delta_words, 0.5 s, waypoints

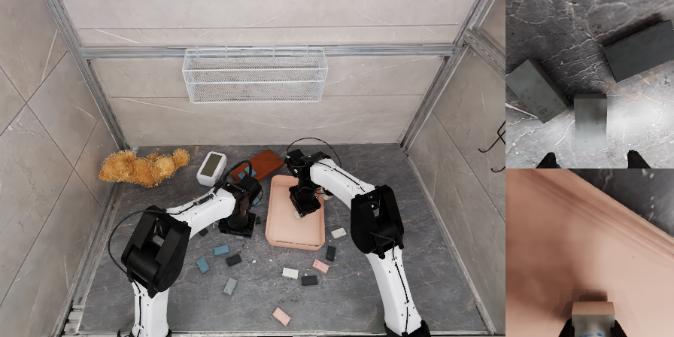R 160 860 542, -1 100 -1, 38 0 -93, 23. L -48 841 456, 2 99 13, 98 1 -20, 45. Camera 885, 0 76 65, 100 1 0

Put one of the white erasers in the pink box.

R right 0 close 13 L right 3 down 16 away 7 ccw 1 close 8
